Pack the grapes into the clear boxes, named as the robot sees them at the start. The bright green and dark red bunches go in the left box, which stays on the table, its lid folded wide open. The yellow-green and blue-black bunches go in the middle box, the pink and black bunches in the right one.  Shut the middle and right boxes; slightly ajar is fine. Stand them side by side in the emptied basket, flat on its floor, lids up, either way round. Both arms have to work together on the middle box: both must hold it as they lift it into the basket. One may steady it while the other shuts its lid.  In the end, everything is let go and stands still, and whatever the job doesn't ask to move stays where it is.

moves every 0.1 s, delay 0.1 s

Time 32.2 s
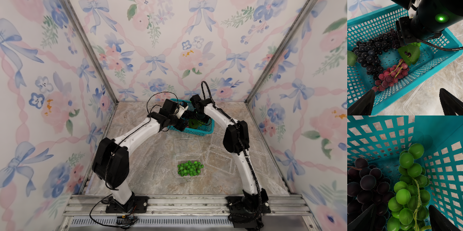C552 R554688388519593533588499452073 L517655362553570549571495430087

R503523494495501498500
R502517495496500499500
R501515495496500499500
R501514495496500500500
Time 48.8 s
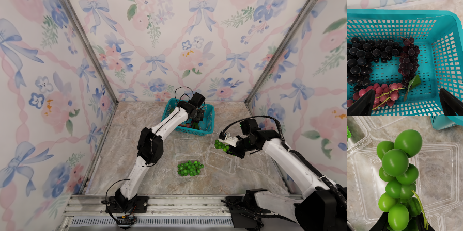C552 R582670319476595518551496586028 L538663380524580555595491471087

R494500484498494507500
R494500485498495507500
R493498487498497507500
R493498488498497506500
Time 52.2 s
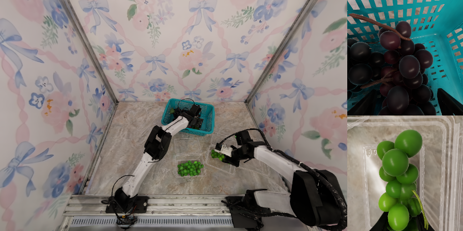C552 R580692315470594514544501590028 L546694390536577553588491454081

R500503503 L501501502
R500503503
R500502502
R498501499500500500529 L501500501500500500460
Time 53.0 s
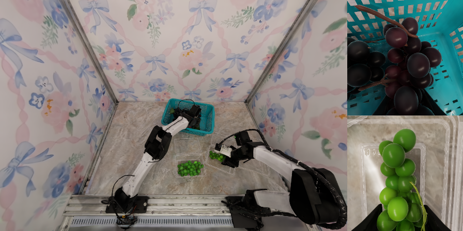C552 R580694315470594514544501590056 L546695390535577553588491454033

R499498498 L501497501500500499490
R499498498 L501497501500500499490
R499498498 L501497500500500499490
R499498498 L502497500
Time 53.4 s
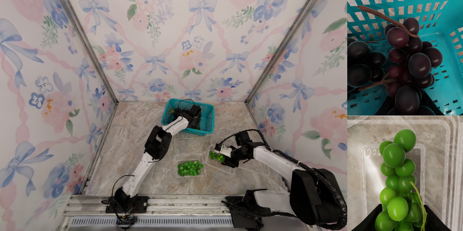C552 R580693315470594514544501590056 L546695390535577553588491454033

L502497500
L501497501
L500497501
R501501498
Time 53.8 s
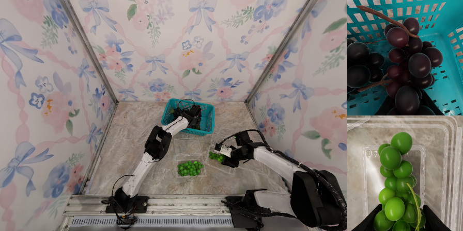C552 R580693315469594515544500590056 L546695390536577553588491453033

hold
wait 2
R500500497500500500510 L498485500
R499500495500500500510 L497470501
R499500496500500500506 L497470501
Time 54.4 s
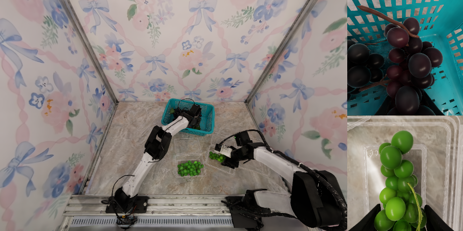C552 R580693314469594514544501590065 L546693390536577552588491453033

R499493499500500500505 L498461500503500499490
R499488500 L496458498504500498490
R499482501 L495446498505500497490
R499482505 L497443500506500496490
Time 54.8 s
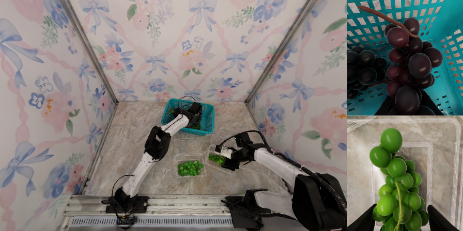C552 R579692312469594512544503590070 L546689390536577552588491453033

R500469507502500500509 L497425502509500494490
R500458506502500500509 L497412503511500492490
R500463506 L497423502510500493490
R497457509502499500500 L492417498511502493490
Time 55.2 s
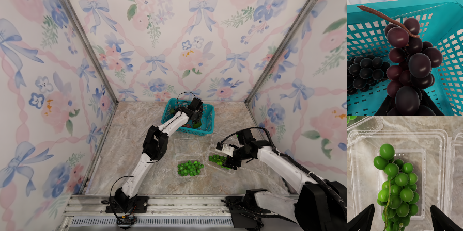C552 R579681314469594516544500590078 L546675390539573556588490453033

R495454509499498500500 L487415494510504493490
R488458521500495501500 L476432483507509497490
R483468529500493502500 L467451474505513500490
R480484530498492503500 L463471468502516503490
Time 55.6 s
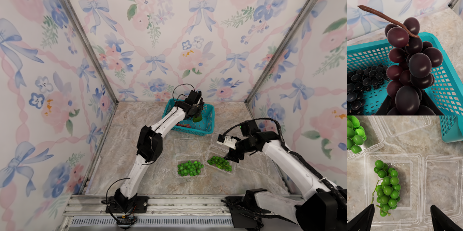C552 R576668320468593517541498591078 L541658386544570557584489448033

R485492521498494503500 L476479478503513501490
R484488525501493503493 L481481479504514500490
R482485530503492504493 L479482474504516501490
R477482539504490505500 L473481466503519502490
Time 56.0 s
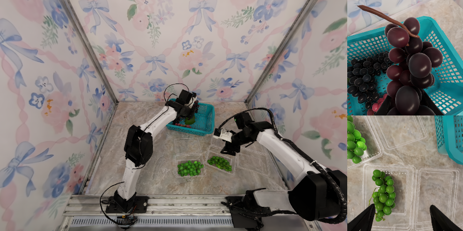C552 R572666327466593512537502593072 L532659379547574548578491438033

R483488530504492504500 L479475476505515500490
R482489528503491504500 L477474475505515500490
R480489530503490504500 L476480470504517501490
R475486539504489505500 L471487462501519502490
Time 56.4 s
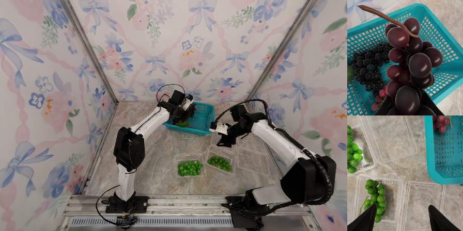C552 R568663335462592512532501595072 L525656374551574544570493429033

R480490530504491504500 L477487470501515501490
R479492527503491504495 L481488467502516501490
R476493528503490505495 L484491461502518501490
R470493536504489506500 L482494454501520502490
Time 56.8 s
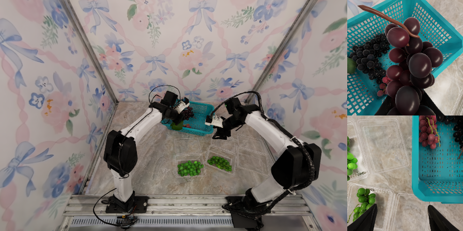C552 R561659345458590511524499597068 L516656365554577535559495419033

R467497537504489506500 L487494451501521501490
R465499535504488506500 L494495449502522500490
R465500533504488506500 L500498447502522500490
R465502532504489507500 L506501446502522500490
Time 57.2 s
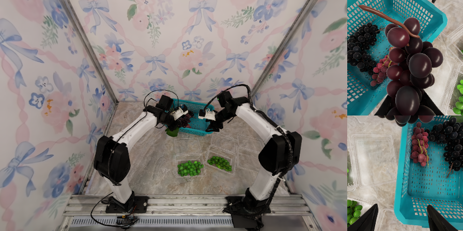C552 R552659355454588510516497599068 L512657354556578526546497411033

R466503530504489507500 L512502446502521499490
R465504530504489507500 L516503445502521498490
R473503523504491505500 L512500458502516497490
R473504522503491505500 L511498460503515497490
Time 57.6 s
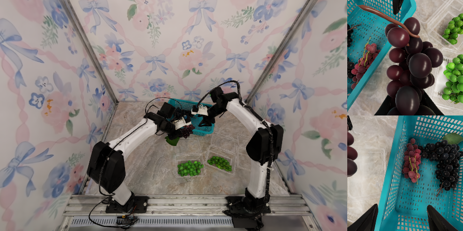C552 R541660366448585509506493600068 L515661338558580514527497404033

R472505523503491505500 L513498460503516496490
R469505528504490506500 L514500455503517496490
R474508521502492505500 L513498461502515496490
R485508509500494503500 L510498466502513496490
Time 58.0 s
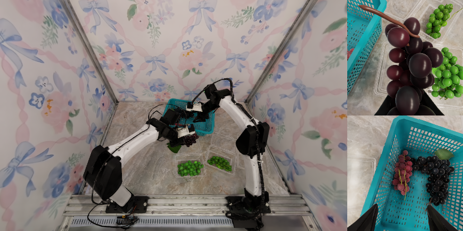C552 R533660374444582509500489599068 L519663327559580507514498401033

R493506502499496502500 L508497472503511496490
R497503501500497502500 L507497472502511496490
R497502503501497502500 L507496473502510496490
R496502504502497502500 L506495477502509495490
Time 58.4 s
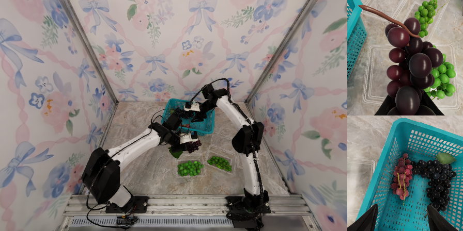C552 R532661373443582506499492600068 L521665321560580502505499400033

R497502504502497502500 L504495479501507496490
R497503505501498501500 L504495481501507496490
R498503505 L504495482501506496490
R499503503 L503496482500506496490
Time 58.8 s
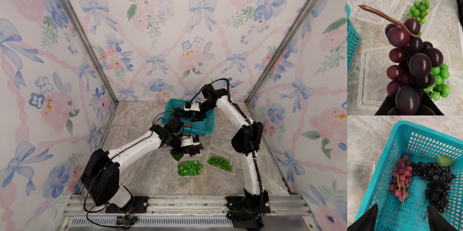C552 R531661375442581507497490599068 L523665318560580500500500400033

R501502499 L502495481500506496490
L502494484500505496490
L501494486501505496490
L500493488500504496490
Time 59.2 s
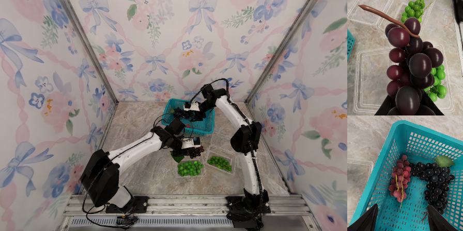C552 R531661375442581506496490599068 L524666316560580499498500400033

L499494489500503496490
L499494489500503496490
L499494489500503496490
L500493492500503497490
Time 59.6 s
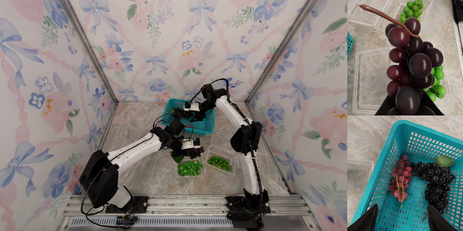C552 R531661375442581506496490599068 L523666315561579499497500400033

L502495495500502498490
L501499497
hold
hold
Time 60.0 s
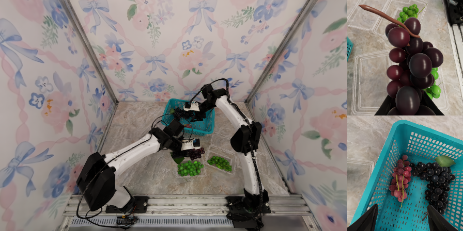C552 R531661375442581506496490599068 L524664313563578497495501400033

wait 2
R492513500499502500500 L499511500
R483525500498504499500 L500520501
R476530502498506499500 L500527501
R472526506501507499500 L502526503
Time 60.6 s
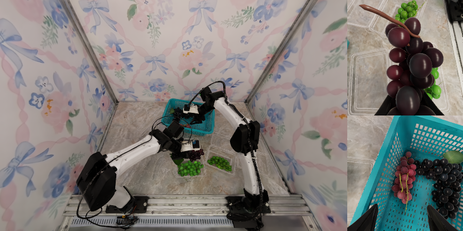C552 R529670372444583501498497600068 L523668312562578497495500400033

R472528510503508500500 L503526505501501499490
R478533512502509499500 L504525506
R485536514502508499500 L504527506
R489534516503506499500 L503525505
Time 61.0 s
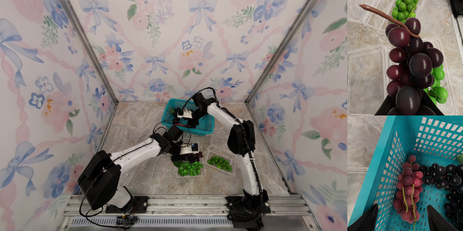C552 R522679372444583503503498600068 L523675312563578497494501400033

R492533513503504499500 L503522505
R495532511503503499500 L502519504
R496527509503503499500 L502517504
R496524507 L501517503
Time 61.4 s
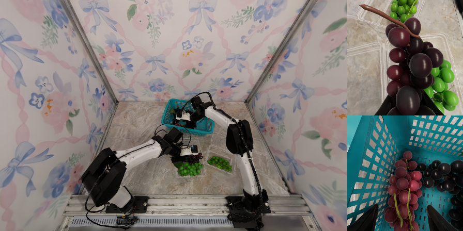C552 R521687374444583506505497600068 L524679312564577497493502400033

R497520506 L500516503
R497519505 L500517502
R497519504 L499517503
R497519503 L498518502498499503490
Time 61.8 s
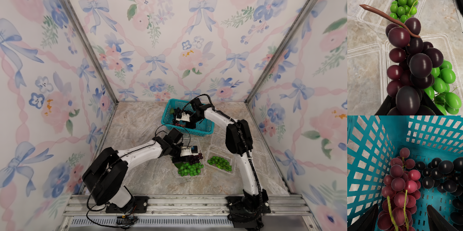C552 R521689375444582507506496600067 L524680312565576497493502400033

R498518502 L498517503498499503490
R498517502 L498516502499499503490
R498518502 L497517503499499503490
R498517502 L496516502498499504490
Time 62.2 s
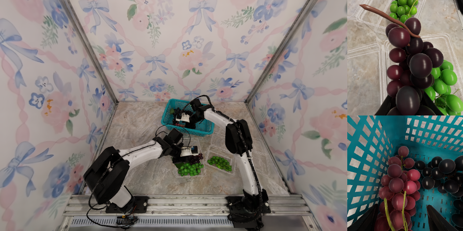C552 R521691375443582507507496600067 L525681312566575497492503400033

R498517502 L496516502498499504490
R498516501 L496515502498499504490
R498516501 L496514502498499504490
R499515501 L496514502498498504490
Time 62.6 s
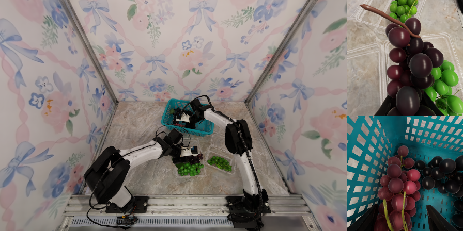C552 R520691375443582507507496600067 L525681312566575497492503400033

R499515501 L496514502498498504490
R499513501500500498460 L496513503498498504536
R499508500500500498460 L496509504499498503536
R499502501501500499470 L496505504500499503523
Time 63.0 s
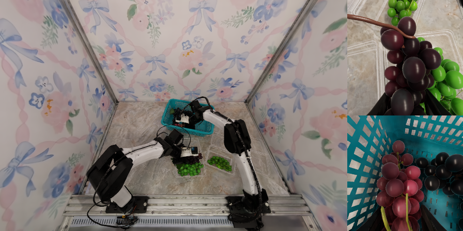C552 R520695375444583507507496600032 L524684313564577496493501400067

R502501502500500499488 L497502502
R502501502500500499490 L498500501
R502500502500500500491 L499499501
R502499502500500500492 L499499501
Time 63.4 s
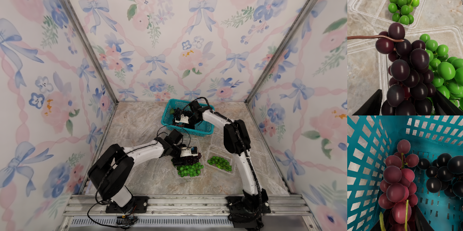C552 R520695375445583507507496600028 L524685313563577496493501400067

R501499502500500500492 L499499501
R501499502
R501499502
hold
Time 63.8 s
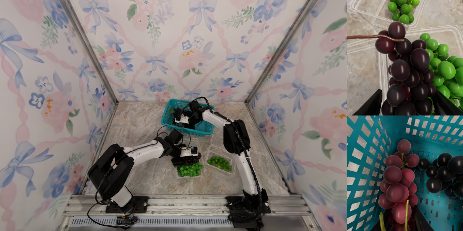C552 R520695375445583506507497600028 L524685313563578496493501400067

hold
hold
hold
R500483499501500500504 L501488501500499499505
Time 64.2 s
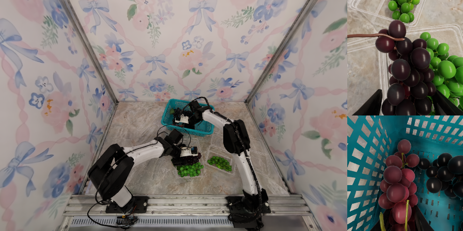C552 R520695375445583506506497600028 L524685313562578496493501400067

R500467498 L501478501500500499505
R500444498503500502500 L501459501500500499511
R500424498506500504500 L501444501501500498508
R499407496508500507500 L493440512501493498505
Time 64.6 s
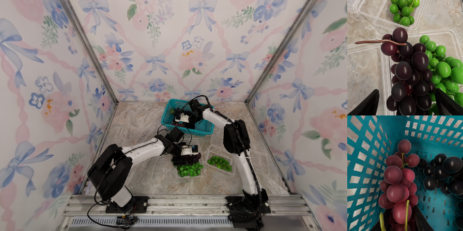C552 R520691375447584506507497600028 L524677314561579496493500400079

R498416496508499507500 L491458509500493499500
R498407497510499508500 L483469517498487502500
R498428495507499507500 L487484509497491503500
R502433491505502506500 L486486517498487502500
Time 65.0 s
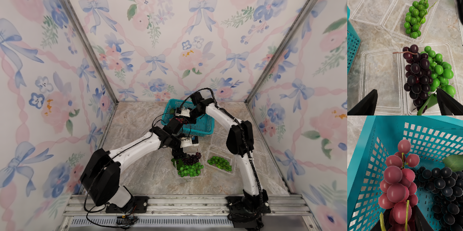C552 R520673377444582512507491599028 L521666320561579502502501400080

R505433488505505507500 L485488524499485502500
R506429489506506507500 L484490527499483502500
R513435488505513507500 L483488534500481501500
R519449487503518507500 L482490537499479502500
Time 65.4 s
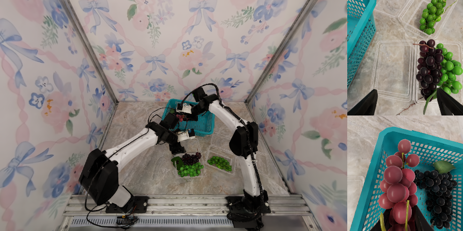C552 R521662374443581516511488599028 L516663328558581511517501401080

R519463488502518506500 L485494531499482502500
R520469495503521506500 L485494533499481502500
R520469499505523507500 L483494534499480502500
R517469499505520507500 L486494531499482502500
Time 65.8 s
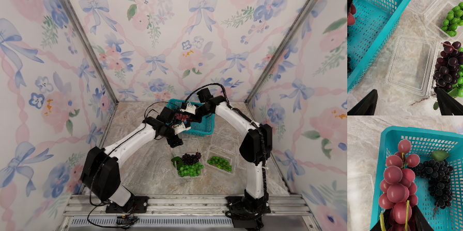C552 R527661369447582521526492596028 L512661337553582519533501406080

R518465500506522507500 L484493534499481502500
R519463501507523507500 L484493536499479502500
R517467499506521507500 L487494531499482501500
R520468498506522507500 L488495535499480501500
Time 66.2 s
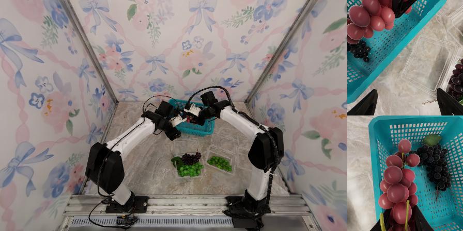C552 R533661367453583530544493590028 L507660348546584528550501413080

R522469499506524507500 L490496537499478501500
R519470499506521507500 L493497532500482501500
R520469499506522507500 L494498535500480501500
R521469498506524507500 L496499538500478500500
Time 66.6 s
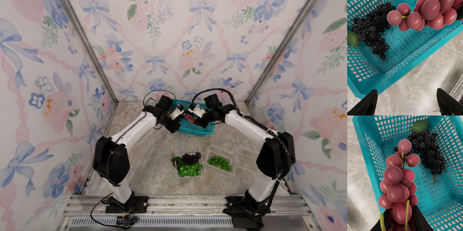C552 R540660364460583538562493578028 L504659359537586535566502425080

R518471498506521507500 L498498534501481499500
R520471497506522507500 L500501536501479499500
R522471497507523507500 L503502538501478499500
R519473497506521506500 L505499536502480498500
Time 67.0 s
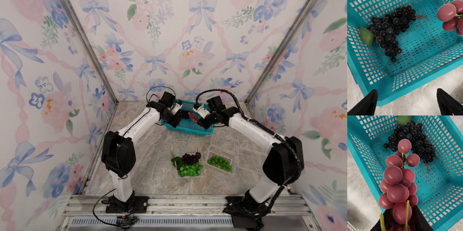C552 R546660362469584544576494565028 L504659371530586542579503439080

R521473497506522506500 L507502537501479498500
R522473497506524506500 L507503537500478498500
R520476495506521506500 L509501533501481498500
R522476493506522506500 L509504532501480499500
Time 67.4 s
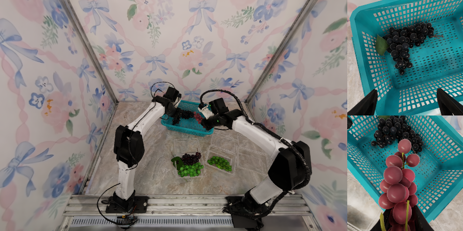C552 R552659360477584549587494550028 L507660384523585548590501455080

R523476492505524506500 L509506532499478499500
R520477493505521506500 L509503530500480499500
R523478491505523505500 L503506516499486500500
R527481488504526505500 L497508499497492501500
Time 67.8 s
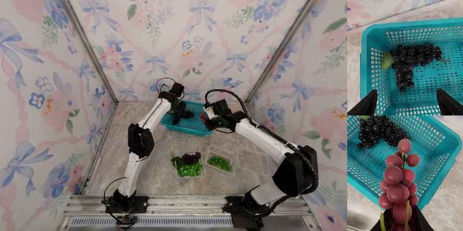C552 R557658358485584552594495535028 L510660393516584552595500470080

R531483485503529505500 L497504496498495501500
R533483484504531505500 L500500499500497500500
R534484483504532504500
R534486482504533504500 L502499501
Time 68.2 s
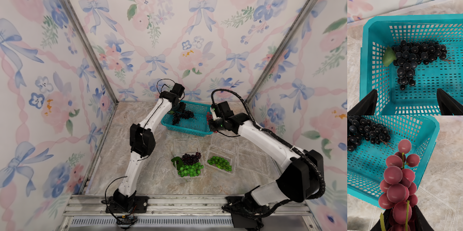C552 R564658355498585553599496511028 L509662393513585550597501474080

R534487481504533504500 L503498501
R534489480505533503500 L503499501
R534490479505533503500 L503499501
R534491478505533502500 L502498501
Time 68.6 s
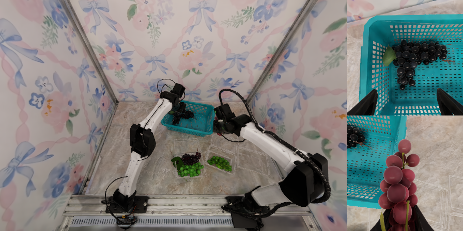C552 R573659349515585550598496479028 L509662392512585551597501475080

R534492478506533502500 L501499502
R534493477506533502500 L500499502
R534494476507534502500
R534494475507534501500
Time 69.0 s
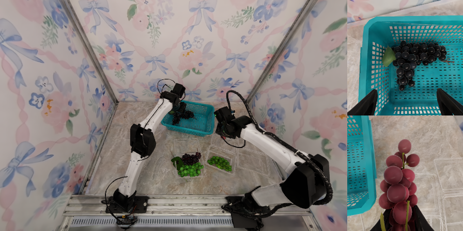C552 R580661345526586544590495456028 L510662393512585551597501475080

R535495475507534501500
R535496474507534500500
R535496474507534500500
R535497473506534499500
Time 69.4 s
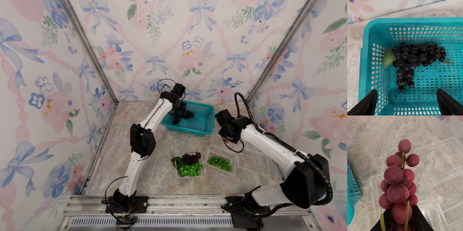C552 R588663338539585534570496429028 L510662393513585552597501475080

R535497473506533499500
R535499473505533498500
R534501472504533497500
R533502472503532497500
